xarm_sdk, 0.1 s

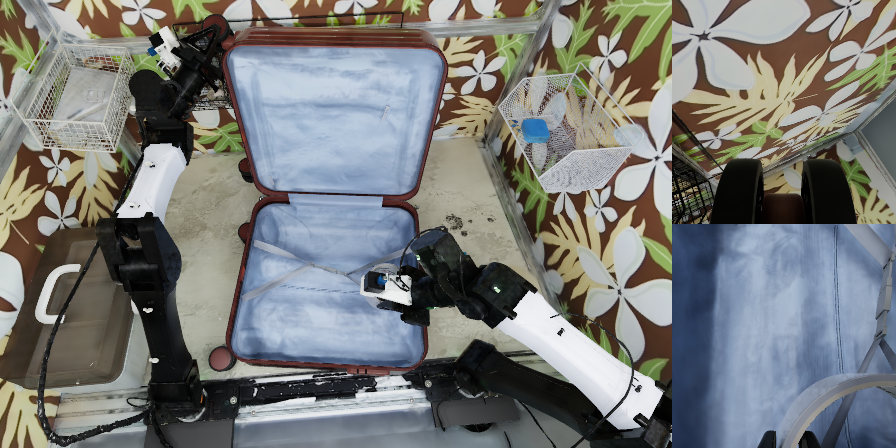R 132 -116 193, 17 63 -76, 98 -17 9, 9. L 607 174 475, 69 -62 38, -44 6 89, 46. Camera -112 -14 888, 53 -3 -85, -7 -100 -2
right.set_servo_cartesian([132.5, -115.8, 192.9, 173.6, -40.2, 84.6])
right.set_gripper_position(89)
left.set_servo_cartesian([606.8, 174.2, 474.9, 66.8, -13.5, 53.6])
left.set_gripper_position(431)

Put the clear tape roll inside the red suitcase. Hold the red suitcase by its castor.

right.set_servo_cartesian([115.9, -79.6, 153.5, 173.8, -41.6, 99.9])
right.set_gripper_position(0)
left.set_servo_cartesian([610.7, 176.6, 478.8, 66.8, -13.0, 55.6])
left.set_gripper_position(25)
